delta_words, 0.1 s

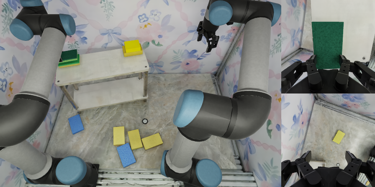R 309 584 699, 0 100 1, 29 0 -96, 85. L -444 628 688, 0 100 -1, 21 -1 -98, 53. Camera 1034, -2 82 57, 100 2 0

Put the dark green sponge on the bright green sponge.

R right 0 open 1 L down 9 tipaway 1 close 11
